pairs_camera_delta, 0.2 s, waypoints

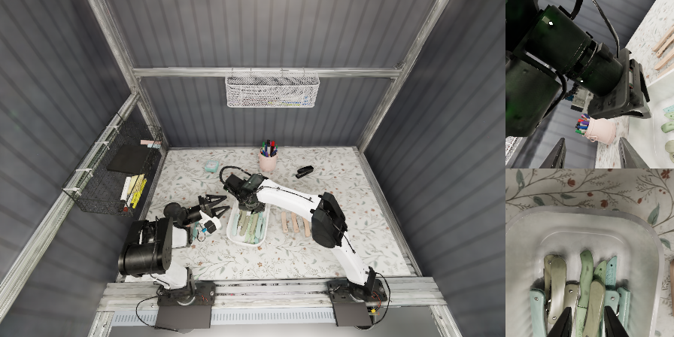R 3 160 881, 6 35 94, 99 8 -9, 26. L -106 132 787, 93 -32 21, 18 85 49, 44. Camera 880, 0 -64 -77

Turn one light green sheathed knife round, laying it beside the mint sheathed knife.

R: position x=+0 y=-2 z=-2 rotation rx=+0.2 ry=-0.4 rz=+0.3 grip=+1 | L: position x=+0 y=-4 z=-7 rotation rx=+3.0 ry=+0.6 rz=+0.8 grip=+1
